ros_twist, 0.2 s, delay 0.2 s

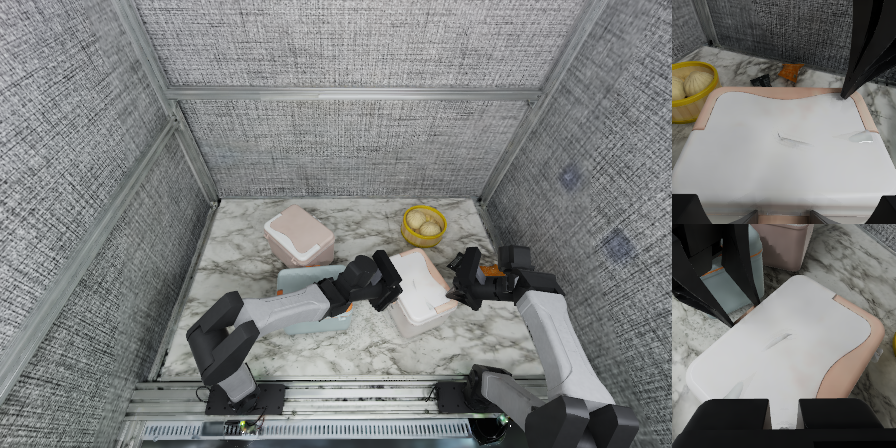R 218 -251 168, 38 64 -67, 88 -48 4, 0. L 243 -92 142, 33 -82 -46, -93 -37 -1, 42. Camera -121 66 900, 63 -1 -77, -1 -100 0

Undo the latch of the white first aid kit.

right_twist: {linear: {x: 0.001, y: -0.002, z: 0.000}, angular: {x: 0.00, y: 0.02, z: 0.00}}
right_gripper: {position: 0.000}
left_twist: {linear: {x: 0.001, y: 0.006, z: 0.011}, angular: {x: 0.60, y: 0.25, z: -0.01}}
left_gripper: {position: 0.035}
